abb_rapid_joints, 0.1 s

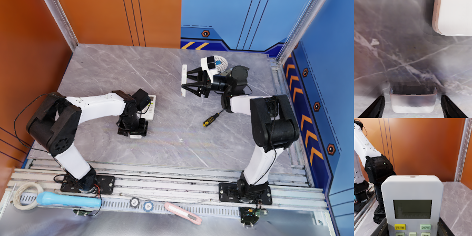R joints 14 106 53 69 -76 18, 346 -52 250, 0 100 7, 100 0 -1, 52. L joints -34 96 54 -48 1 -34, 223 154 17, -2 -1 -100, 1 -100 1, 72. Camera -162 -40 842, 50 2 -86, 6 -100 1
T_ROB_R: MoveAbsJ [13.9,105.8,53.4,69.0,-75.9,17.5], vmax, fine, tool0;
T_ROB_R: g_MoveTo 52.2;
T_ROB_L: MoveAbsJ [-33.6,96.3,54.4,-48.3,1.0,-34.2], vmax, fine, tool0;
T_ROB_L: g_MoveTo 72.1;

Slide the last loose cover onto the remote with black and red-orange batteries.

T_ROB_R: g_MoveTo 11.6;
T_ROB_L: MoveAbsJ [-33.6,96.5,54.7,-48.7,1.3,-33.7], vmax, fine, tool0;
T_ROB_L: g_MoveTo 62.7;
